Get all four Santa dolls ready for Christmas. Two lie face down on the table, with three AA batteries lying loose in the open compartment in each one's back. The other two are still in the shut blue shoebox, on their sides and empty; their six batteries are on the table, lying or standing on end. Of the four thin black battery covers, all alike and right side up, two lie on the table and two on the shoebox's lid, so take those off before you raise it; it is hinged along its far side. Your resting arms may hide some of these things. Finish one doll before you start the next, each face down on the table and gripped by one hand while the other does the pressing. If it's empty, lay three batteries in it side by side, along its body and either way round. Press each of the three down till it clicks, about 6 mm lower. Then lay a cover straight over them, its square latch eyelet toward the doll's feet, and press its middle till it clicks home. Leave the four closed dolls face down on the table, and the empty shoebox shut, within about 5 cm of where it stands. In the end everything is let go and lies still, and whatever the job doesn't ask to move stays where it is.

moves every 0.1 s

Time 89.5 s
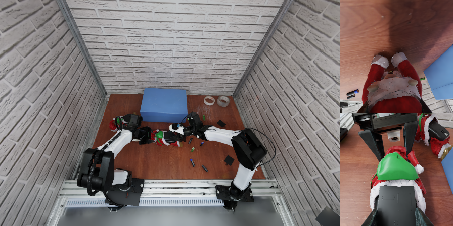C552 R505694353411546500495491599047 L481701353555579526491474596048

R500505499
R500503500
hold
hold
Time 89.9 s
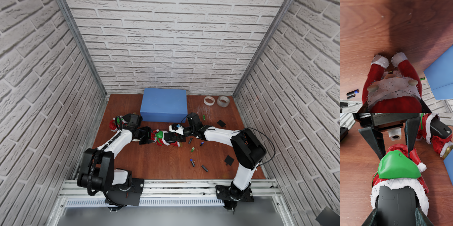C552 R505695353411546499495492600047 L481701353555579526491474596048

hold
R501502501
R501505502502501500500
R501504501
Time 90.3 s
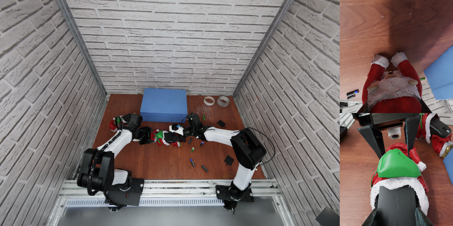C552 R505696353412547500496492600047 L481701353555579526491474596048

R500503502
R499500502
hold
R500500501500500500514
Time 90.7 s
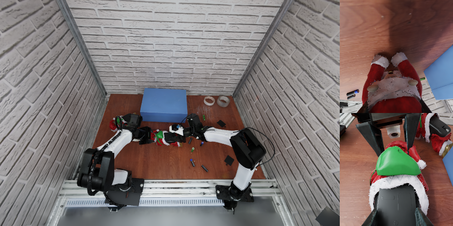C552 R505696353412547501496491600049 L481701353555579526491474596048

R500500501500500500514
R500499501500500500509
hold
hold
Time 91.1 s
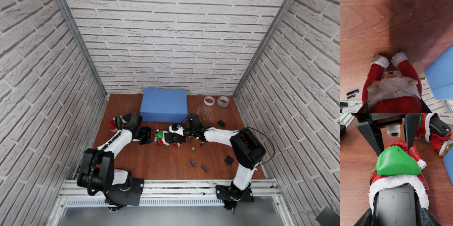C552 R505696353412547501496491600060 L481701353555579526491474596048

hold
R499498500500500496500
R499498500501501491500
R498496500501501487500
R498495500502501484500
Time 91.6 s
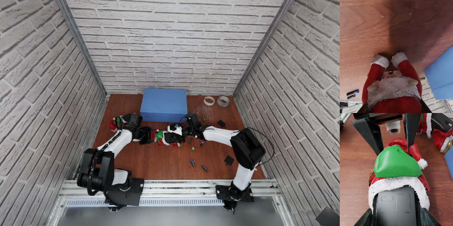C552 R504696354415553501496492600060 L481701353555579526491474596048

R501495500501502482500
R503497499501502481500
R505499498500502481500
R506500497500502480500
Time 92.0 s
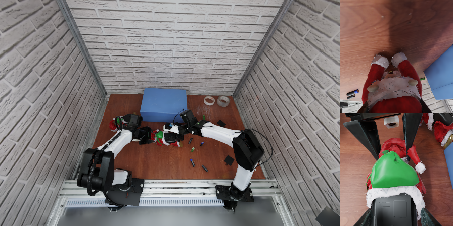C552 R502694354425566504496490599060 L481701353555579526491474596048

R506502497500502480500
R507504496499502479500
R508506496499502479500
R508505496499502479500
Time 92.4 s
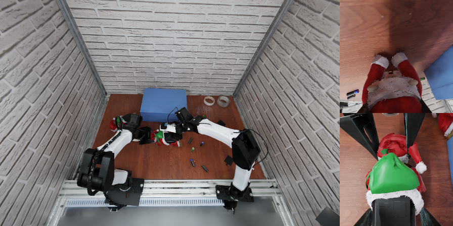C552 R502693354437578506497490599060 L481701353555579526491474596048

R509504496499502479500
R509502496499502480500
R510502496499501482500
R510503496499501485500
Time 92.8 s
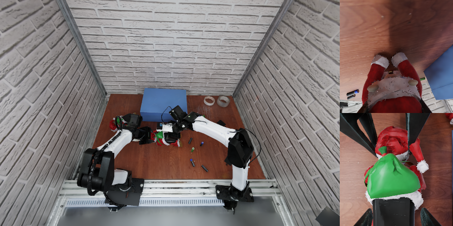C552 R501692354450586507497490599060 L481701353555579526491474596048

R510503496499501489500
R509503497499500492500
R507501497499500495500
R504499499
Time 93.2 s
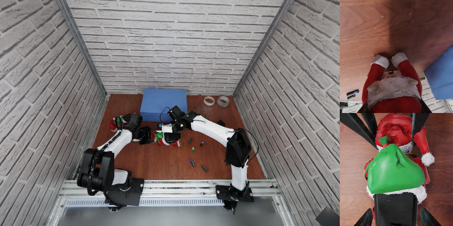C552 R503694353457590507497491600060 L481701353555579526491474596048

R503498499
R501498499
hold
hold
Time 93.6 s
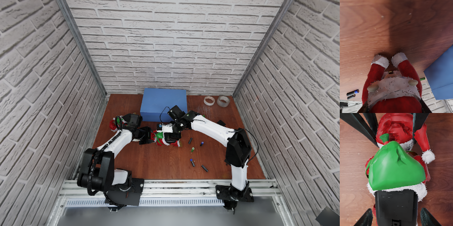C552 R504693353458590506497491600060 L481701353555579526491474596048

hold
hold
hold
R497500500501500501495
R496501500502501502495
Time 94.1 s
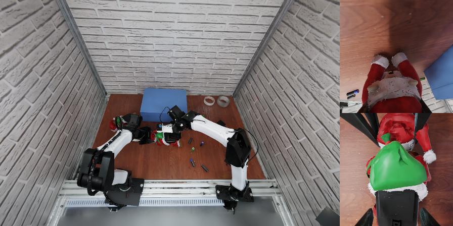C552 R504693353458591506496491600057 L481701353555579526491474596048

R496503500502501502492
R497505501501501501492
R500506500501501501492
R501507501500501500492
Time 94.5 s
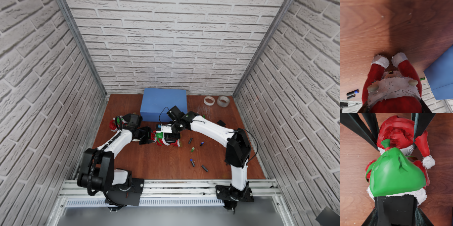C552 R502694353457590508496489599045 L481701353555579526491474596048

R501510500500501500492
R500511500500501500492
R500514500499501500492
R500516500499501500492
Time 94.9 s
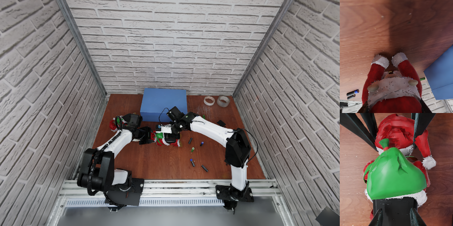C552 R502695353457590508496489599033 L481701353555579526491474596048

R501518501499501499492
R503518501499502498492
R505529504499502496492
R507541507499503494492
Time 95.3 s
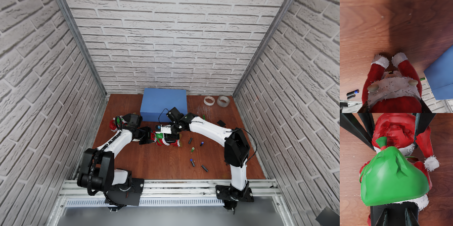C552 R501697354456589509496488599021 L480701353555579526491474596048

R508542507498503494492
R511556507497504491494
R515570506496504487500
R516569504496504487500
